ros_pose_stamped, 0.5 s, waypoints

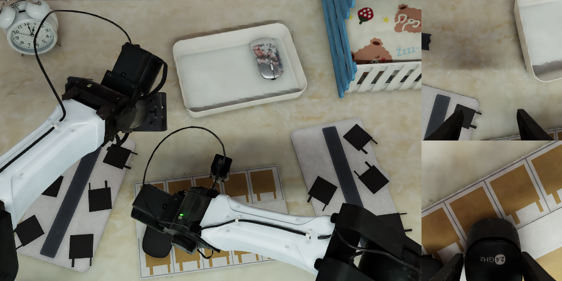R 213 9 29, 35 -12 -93, -34 -94 0, 62. L 390 139 107, 43 -3 -90, -1 -100 3, 61. Camera 10 13 868, 39 -1 -92, 0 -100 1
right_pose: {position: {x: 0.2126, y: 0.0094, z: 0.0291}, orientation: {x: 0.968, y: -0.168, z: 0.185, w: 0.031}}
right_gripper: {position: 0.0625}
left_pose: {position: {x: 0.3902, y: 0.1392, z: 0.1075}, orientation: {x: 0.975, y: -0.002, z: 0.223, w: 0.017}}
left_gripper: {position: 0.0608}

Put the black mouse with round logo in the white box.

right_pose: {position: {x: 0.2105, y: 0.0047, z: 0.0273}, orientation: {x: 0.967, y: -0.172, z: 0.184, w: 0.037}}
right_gripper: {position: 0.0455}
left_pose: {position: {x: 0.3429, y: 0.1796, z: 0.1191}, orientation: {x: 0.972, y: -0.026, z: 0.231, w: 0.033}}
left_gripper: {position: 0.0653}
